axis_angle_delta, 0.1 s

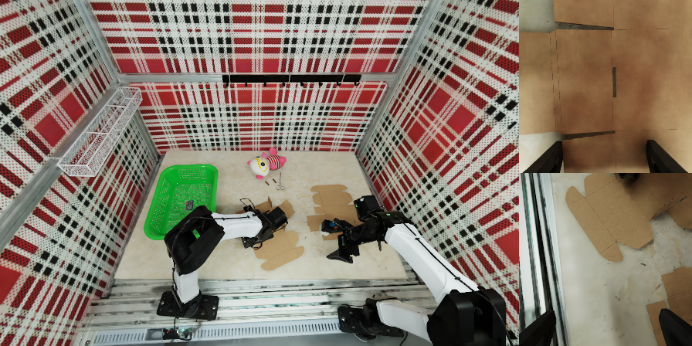R 205 -172 130, 4 57 -82, 100 -9 -1, 86. L 266 101 15, 33 15 -93, 46 -89 2, 70. Camera -119 70 855, 66 3 -75, 7 -100 2

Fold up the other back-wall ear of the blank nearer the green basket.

right rotation: -0.06 -0.50 0.86 0.1; gripper: 8.7
left position: -0.4 0.1 -0.1; rotation: 0.74 0.67 -0.06 6.0; gripper: 6.5
